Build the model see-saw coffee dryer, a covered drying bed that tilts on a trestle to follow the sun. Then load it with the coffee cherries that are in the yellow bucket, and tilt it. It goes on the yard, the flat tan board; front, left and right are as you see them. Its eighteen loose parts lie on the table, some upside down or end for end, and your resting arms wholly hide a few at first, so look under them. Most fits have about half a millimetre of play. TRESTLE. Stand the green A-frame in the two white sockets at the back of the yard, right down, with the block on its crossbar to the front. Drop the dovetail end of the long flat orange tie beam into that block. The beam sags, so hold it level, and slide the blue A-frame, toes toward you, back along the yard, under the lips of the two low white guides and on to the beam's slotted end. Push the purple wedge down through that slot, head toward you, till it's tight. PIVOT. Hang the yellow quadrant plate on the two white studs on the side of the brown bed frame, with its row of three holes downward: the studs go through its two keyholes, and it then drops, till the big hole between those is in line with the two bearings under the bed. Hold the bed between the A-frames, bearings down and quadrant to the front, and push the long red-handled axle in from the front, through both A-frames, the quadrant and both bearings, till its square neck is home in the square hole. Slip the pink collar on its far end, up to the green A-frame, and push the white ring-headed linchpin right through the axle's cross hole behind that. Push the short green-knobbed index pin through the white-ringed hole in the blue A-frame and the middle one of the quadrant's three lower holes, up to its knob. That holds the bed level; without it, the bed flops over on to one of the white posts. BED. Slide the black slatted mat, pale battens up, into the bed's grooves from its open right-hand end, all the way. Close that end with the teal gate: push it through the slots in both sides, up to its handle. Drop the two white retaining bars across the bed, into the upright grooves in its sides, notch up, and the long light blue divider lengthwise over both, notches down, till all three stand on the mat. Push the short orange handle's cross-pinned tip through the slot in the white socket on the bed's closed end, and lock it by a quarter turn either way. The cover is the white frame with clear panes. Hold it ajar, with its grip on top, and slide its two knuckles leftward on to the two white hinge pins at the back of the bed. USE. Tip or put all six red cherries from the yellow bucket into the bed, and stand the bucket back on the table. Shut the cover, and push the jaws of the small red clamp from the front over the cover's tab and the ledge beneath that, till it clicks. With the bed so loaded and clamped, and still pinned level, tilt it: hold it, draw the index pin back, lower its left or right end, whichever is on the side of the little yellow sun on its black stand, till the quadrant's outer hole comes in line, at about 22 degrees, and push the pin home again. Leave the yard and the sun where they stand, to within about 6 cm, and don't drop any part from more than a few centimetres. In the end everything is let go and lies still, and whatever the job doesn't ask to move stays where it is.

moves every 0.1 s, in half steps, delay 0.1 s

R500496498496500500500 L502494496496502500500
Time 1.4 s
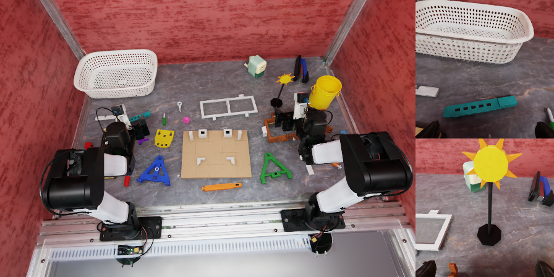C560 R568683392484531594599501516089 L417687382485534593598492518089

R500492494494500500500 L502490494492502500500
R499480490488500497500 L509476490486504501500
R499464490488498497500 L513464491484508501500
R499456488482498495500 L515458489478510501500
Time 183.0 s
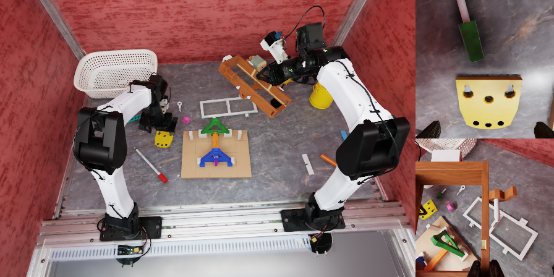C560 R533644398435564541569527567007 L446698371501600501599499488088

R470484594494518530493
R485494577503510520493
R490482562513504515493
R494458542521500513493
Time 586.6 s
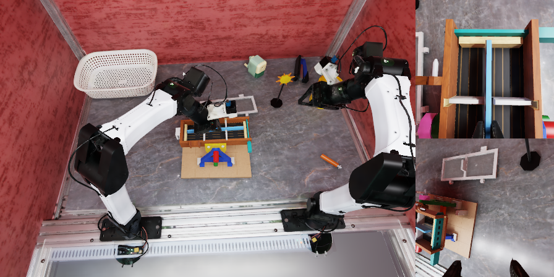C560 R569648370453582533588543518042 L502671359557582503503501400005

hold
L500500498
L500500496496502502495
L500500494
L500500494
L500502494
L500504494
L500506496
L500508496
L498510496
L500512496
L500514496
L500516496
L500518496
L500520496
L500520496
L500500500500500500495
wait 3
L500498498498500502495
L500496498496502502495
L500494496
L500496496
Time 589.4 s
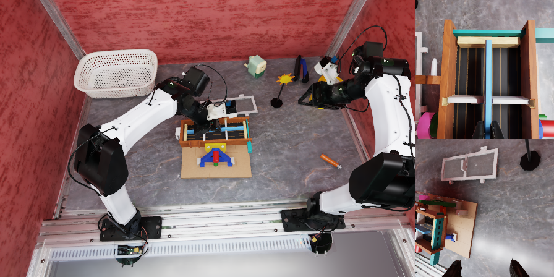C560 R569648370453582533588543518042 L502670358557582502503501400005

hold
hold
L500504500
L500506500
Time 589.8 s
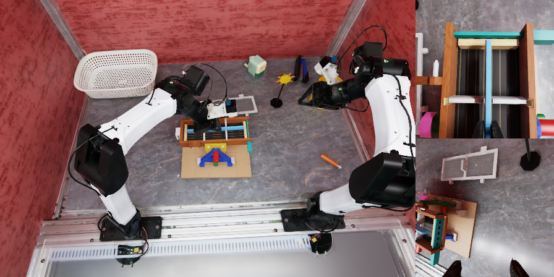C560 R569648370453582533588543518042 L502669358557582502503500400005

hold
hold
hold
hold
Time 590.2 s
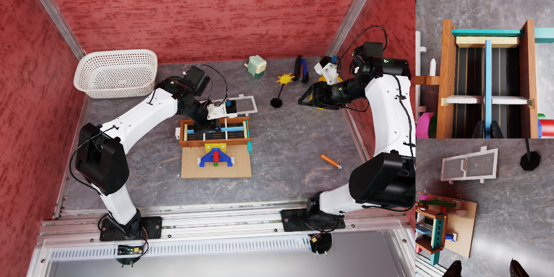C560 R569648370453582533588543518042 L502670358557582501503500400005

hold
L500502500502500502495
L500504500502502504495
L500506500
L500508502
L498510500
L498510500
L498512500
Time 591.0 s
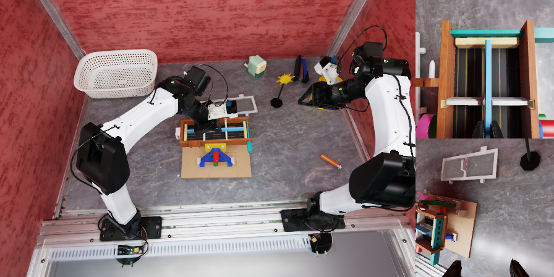C560 R569648370453582533588543518042 L503670358556583501502500400005

L498514500
L498516500
L498518500
L498520500
L498524500
L498524500
L498522500
L498518500
L498518500
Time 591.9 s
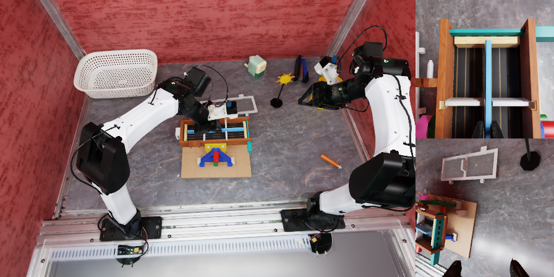C560 R569648370453582533588543518042 L503671358556583501501500400005

L498514500
L498510502
L498504500
hold
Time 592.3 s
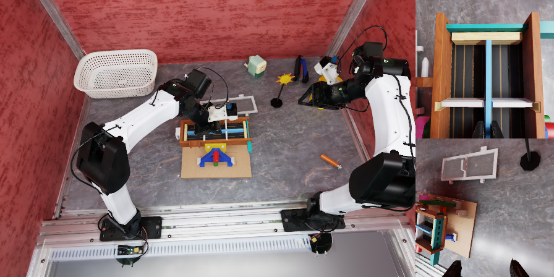C560 R569648370453582533588543518042 L503673358556583501501500400005

hold
R506508498500494496500 L500500500498500502525
R514516497500488492500 L502498500498500500525
R529546492499476486500 L502498500498500500519
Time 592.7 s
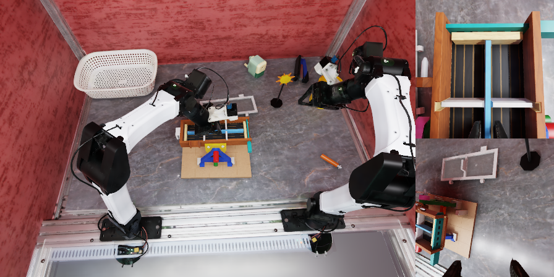C560 R569649370453582533588543518042 L503673358555583501501500400020

R541572488499466482500 L502494500
R556604473499454476500 L494480500
R566626460500446472500 L486470501
R577628448504440468500 L478458501
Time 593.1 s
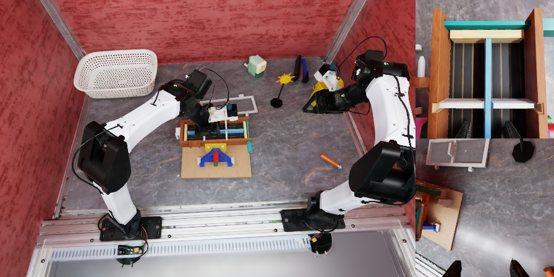C560 R576659368456586526588537529042 L502674358555584500501500400029

R585622445510436465500 L476448501
R594614435512434463500 L464436500
R598608428510434459500 L456426497
R595594425508438458500 L444422497498490496500
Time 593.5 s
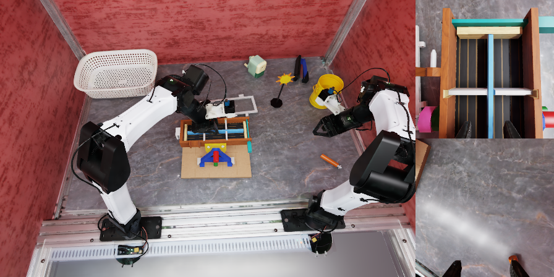C560 R590677359464592517583523550042 L499670359554584500501499400029

R589582425506440458500 L436418496496484496500
R576568436506448460500 L422424501490470493500
R565556444506454464500 L413428509486458491500
R546546463504464470500 L401442512481444489500
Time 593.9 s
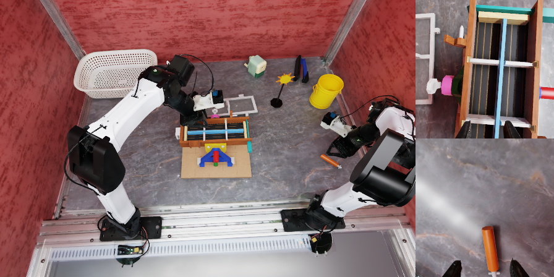C560 R604691348478597512573508568042 L489663362553585504512498401029

R532542474503474478500 L397448512479434489500
R515528485501482486500 L391454508475426486500
R505516488500488492500 L388460503473422484500
R501508490500492496500 L384466495471418482500
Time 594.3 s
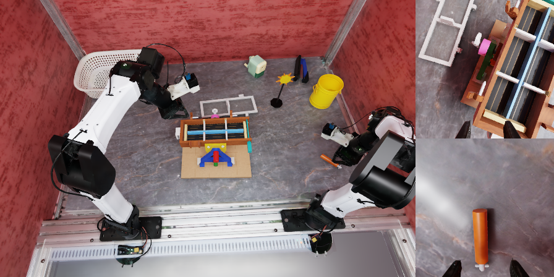C560 R609696345486598512566500575042 L471658368552584515544489411029

R495506488 L384468491471416480500
R491506485 L389466481471416478500
R491506483 L391464476473416476500
R491504485 L404464468475422477500
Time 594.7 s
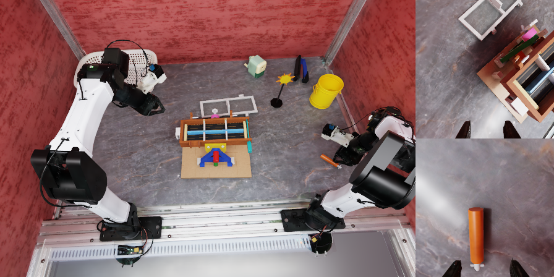C560 R610697345488598512564498577042 L451655369548584527576476440029

R494500492 L412466463477426477500
R496500494 L432468460481438477500
R496500496 L444470461483446479500
R496502496 L462474464487458481500
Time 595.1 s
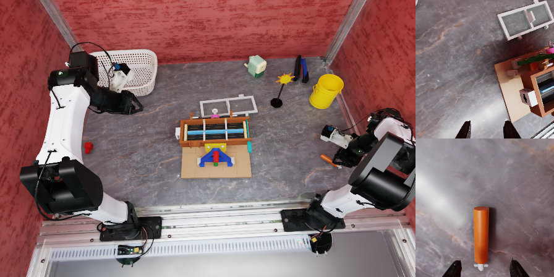C560 R609697344488599512563498578042 L435652367543583536590465475029

L474476468491466485500
L490480473495480488500
L501482478499488490500
L505486482498494492500
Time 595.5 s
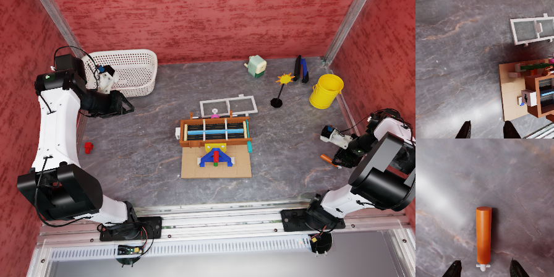C560 R609697344487599511563499578042 L430651364540583538591460490029

L507486482500496494500
L507484484500496494500
L505484484502496494500
L505486486
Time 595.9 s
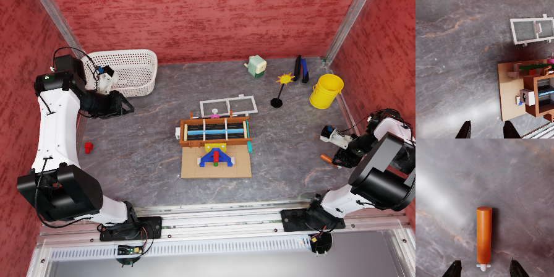C560 R609697344487599511563499578042 L430651363541583538591458492029

L502490492
L502496496
hold
hold
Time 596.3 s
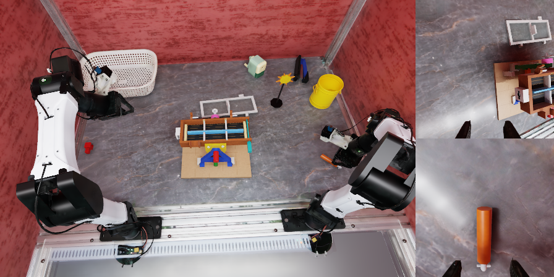C560 R609697344487599511563499578042 L431649362542581540590457493029

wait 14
R498514502
R494526504
R496528504
R500528508
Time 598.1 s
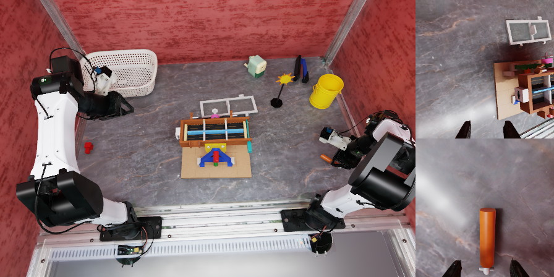C560 R608699343487599511563500577042 L431649362542581540590457493029

R501526512
R499528512
R499520510
R501520510
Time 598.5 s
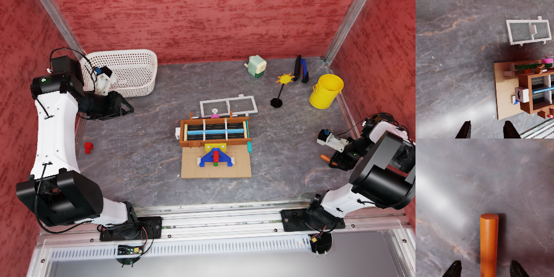C560 R608702343487599511563499578042 L431649362542581539590457493029

R501520510
R500520508
R498518506
R500516508
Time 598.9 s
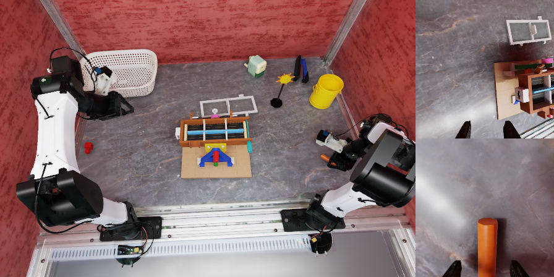C560 R608704344487599511563499577042 L431649362542581539590457493029

R500514506
R500512506
R500508504
R500506504
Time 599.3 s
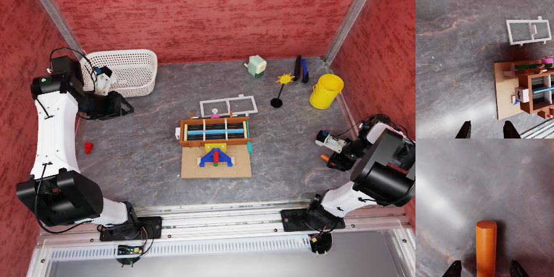C560 R608705344488599512563499577042 L431649362542581539590457493030

R500506504
R500506504
R500502504
hold
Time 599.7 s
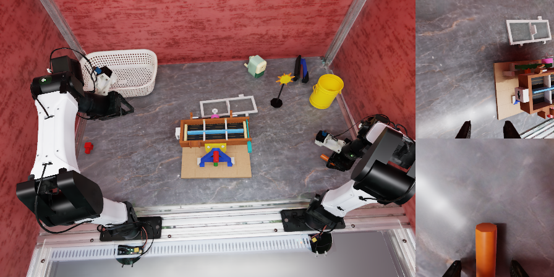C560 R608706344487599511563499577042 L431649362542581539590457493030

R502498502500502500460
R502498502500502500460
R502498502500502500478
R502498502500500498485
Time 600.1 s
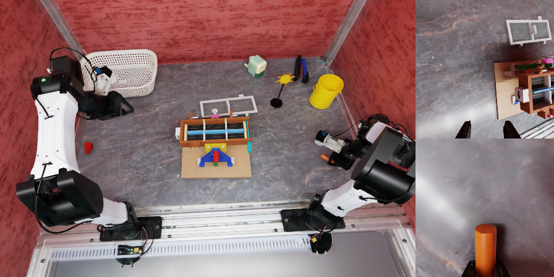C560 R608706344487599511564500577015 L431649362542581540590457493030

R502498500500500498485
R502498502500500498485
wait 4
R502490502 L510486509502506500516
R502484502 L521472517506512498516
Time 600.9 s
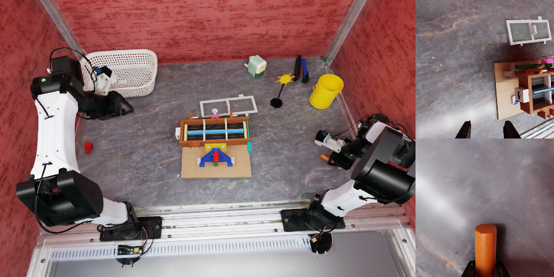C560 R608706344488599511564500577015 L431649362542581540590457493033

R502476500 L550462539518526499509
R500470500 L577458551528540496500
R496460500 L610462563540554494500
R494452500502498502490 L626460576551562493500
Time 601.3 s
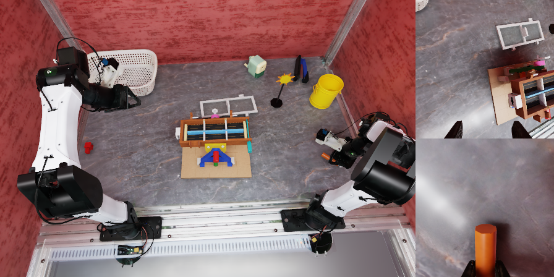C560 R608704345488599511564499577015 L437645368546579540589458480045

R475450517508490508490 L638458576559566491500
R458450530511484517490 L644452577565570490500
R431448550519476525490 L646448567569570488500
R414442563524470531490 L649444559571570488500
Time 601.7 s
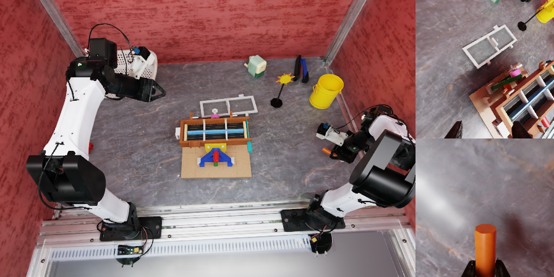C560 R606697348486598513561498579015 L457644378561569539575464445045

R397430576532466538490 L652442543573570486500
R385418581536462542490 L654438533575570486500
R377404581539462546490 L657438519575568484500
R371394579539462548490 L658438511575568482500
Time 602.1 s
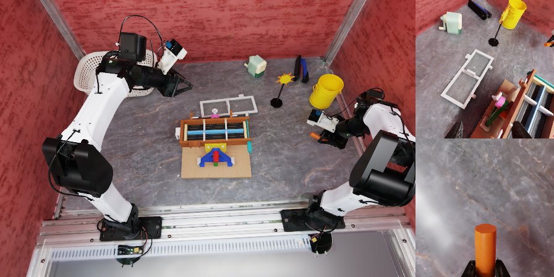C560 R592687361471593524547492588015 L480640384576555533550481416045

R370384566539462548490 L656442497575568480500
R370374558539462546490 L653444489573566478500
R377366545539464546490 L648448477571562478500
R382358535541464545490 L644450468570560476500
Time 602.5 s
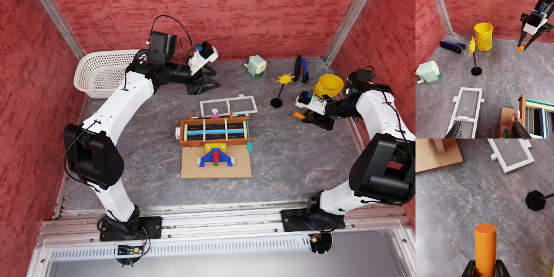C560 R574670372449580533530481593015 L504637384589541521520507402045

R395356520542468541490 L637456460564556476500
R401354508542470537490 L631462456560554475500
R418364497540472530490 L615470459549544479500
R430372494541476526490 L600474462541536480500
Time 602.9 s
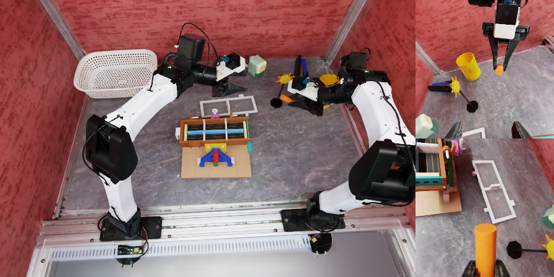C560 R559652376433565536519468593015 L525635379595530506496531405045

R450408493535480522490 L578478473531526484500
R462438492529484518490 L561480480523518485500
R478460495521490513490 L539480488517512489500
R486474495515492511490 L523480491513508491500
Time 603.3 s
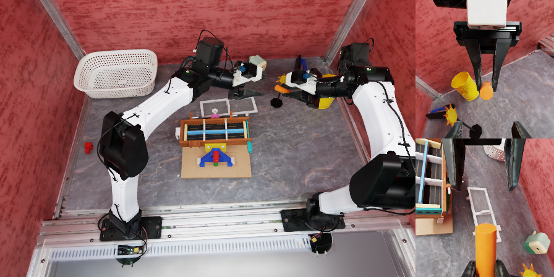C560 R552641376425555538514456589015 L537635375597525498487543410045

R490482495509494511490 L514480495508506492500
R492484496508496508490 L512480493508506494500
R492486494506496508490 L512482493506506494500
R492486494506496508490 L510484493506506496500
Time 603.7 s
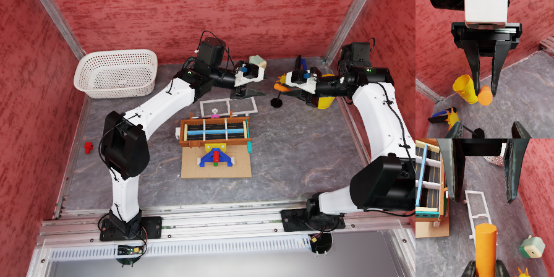C560 R551640376424552539513454588015 L538634375597524498487545412045

R494488494506496506490 L510490493504506496500
R496490496504498504490 L506496492502506498500
R498494498 L504500494
hold
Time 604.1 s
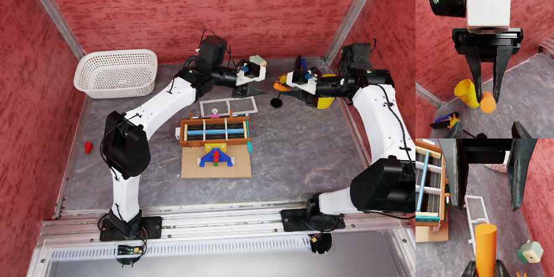C560 R550638375422549539513452587015 L539633374597522496486547413045

hold
hold
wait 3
L514502497500496504500
L526502496500496508500
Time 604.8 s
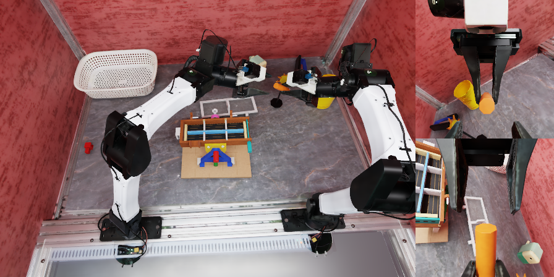C560 R550638375422549539513452587015 L539632374598522495485547413045

L526502498499494510500
L524512503500494508500
L517522509498492508500
L515526513496492508500
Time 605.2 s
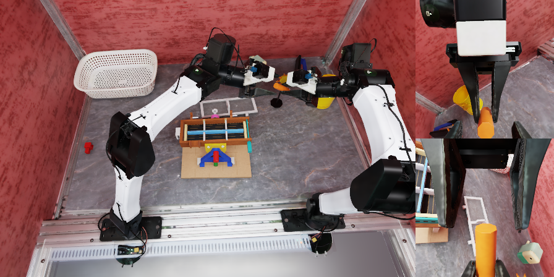C560 R550638375422549539513452587015 L544630372597523494484549414045

L515522513496492506500
L515516511498492506500
L510510509498492504500
L507508510498492504500
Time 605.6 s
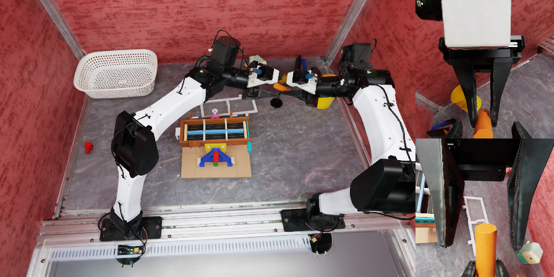C560 R550638375422549539513452587015 L547633372597524495483548414045

L507510510498494504500
L503508512498494504500
L501510510496494504500
L498510508496492504500
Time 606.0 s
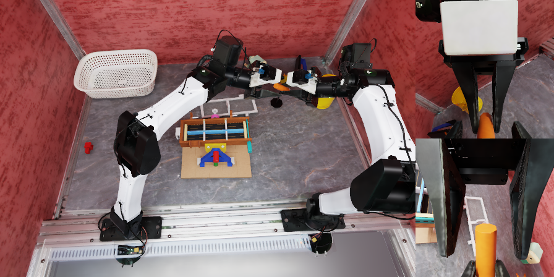C560 R550638375422549539513452587015 L548633372597524495484549414045

L495510510496492504500
L495510510496492504500
L496510508496494504500
L496508508496494504500
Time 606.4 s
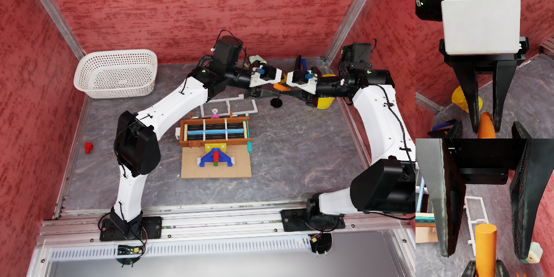C560 R550638375422549539513452587015 L548633373597524496484548414045

L496510508496494504500
L496508506496494502460
L496508506498496502460
L496506504498498502475
L496502502500498502485
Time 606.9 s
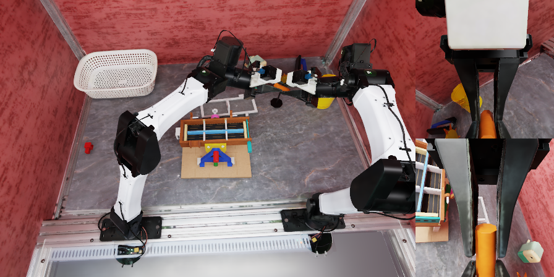C560 R550639375422549539514453587015 L548634373597525497485547413015

L498502502500498502485
L498502500500498502485
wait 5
R500500500502498500525 L498502500
R500504502500500500525 L500502500
R498504502500500500521
R498504502 L502484498502504494490
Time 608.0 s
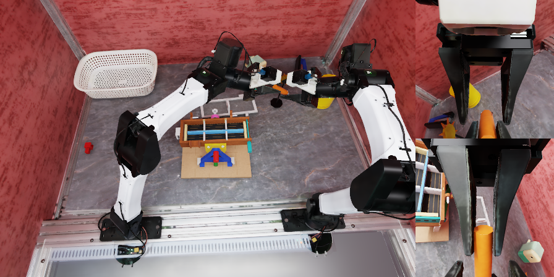C560 R550639375422549539514453587039 L548636374596528499486545412015

R506498498 L502480498504506492490
R514492495 L504478496504506492490
R518488493 L506480494504506492490
R521482491 L504480494504506492490
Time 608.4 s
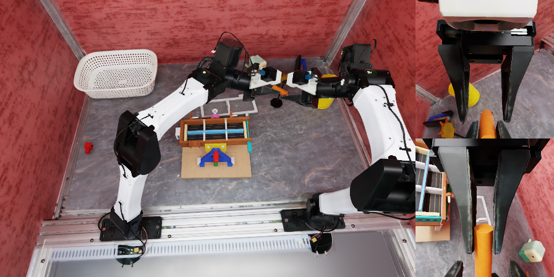C560 R551639374423550539514454588039 L548636374596528498485544412015

R521478489 L504482498504504494490
R519478487504496502500 L502486498
R521478485502496502500 L502490500
R523476483502496504500
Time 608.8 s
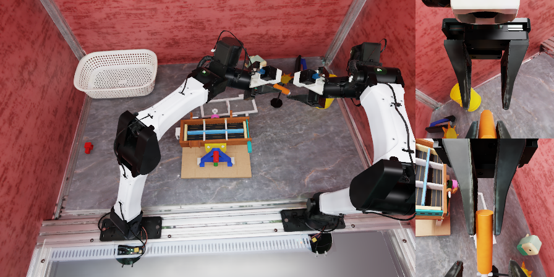C560 R555637373424551540515453587039 L548634373597526497485546413015

R523476477492504502500
R522480471480512503500 L500504502
R514488467464522502500 L494484498498498500490
R514496463454532501500 L486462493496498498490
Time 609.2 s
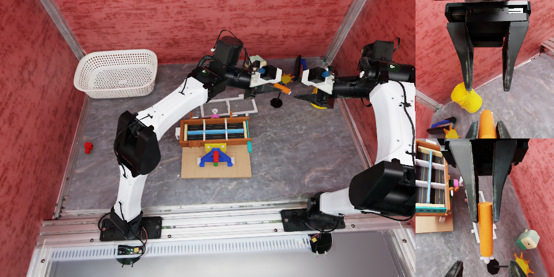C560 R558633370425552541518456588039 L548633373597525497485547413015

R514504461442544503500 L477440487494498498490
R514510459434552502500 L467422478490498497490
R516516463430560504500 L452402469486498495490
R518522467426564506500 L440388460484496495490
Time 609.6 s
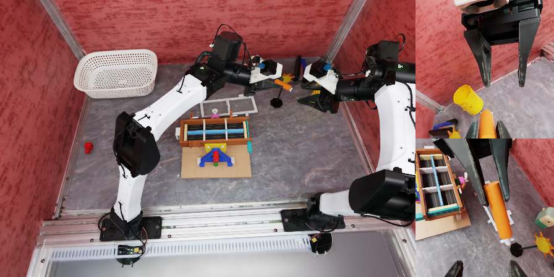C560 R560633365432561540536480591039 L547627372597524497486546412015

R520530475425568508500 L429380450480496495490
R523530481425570508500 L423380443476496497490
R525532491429572510500 L416386437470496498490
R526532502433574510500 L410394435466494500490
